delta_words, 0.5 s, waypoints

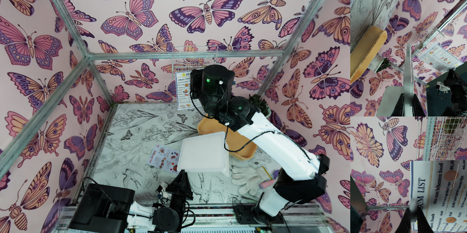R 70 298 457, -18 7 98, 6 100 -6, 8. L 28 599 184, 23 -2 97, -59 -79 13, 13. Camera 799, -1 77 63, 100 1 0

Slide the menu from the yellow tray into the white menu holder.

R left 24 down 13 away 12 tipnear 1 tipright 1 close 8 L right 2 up 1 away 3 tipaway 5 cw 4 tipleft 22 close 13
